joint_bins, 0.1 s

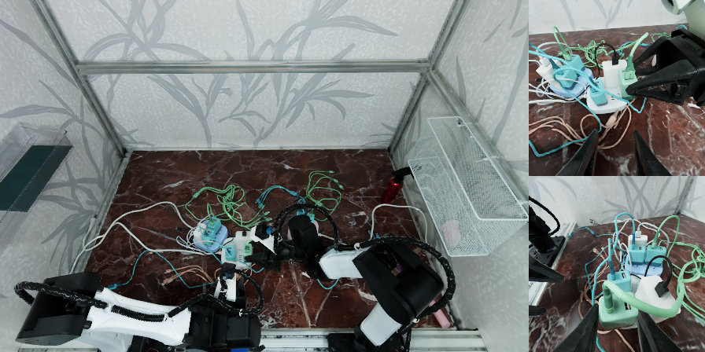R joints 36 93 29 36 -42 -16, 236 5 99, 13 93 -35, 98 -16 -6, 42. L joints -88 84 39 -26 -60 -68, 148 49 104, 87 -14 -47, -17 -99 -1, 40. Camera -130 -42 889, 64 1 -77, 0 -100 -1

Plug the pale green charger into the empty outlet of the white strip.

128 131 127 134 128 129 0 128 128 128 128 128 128 109
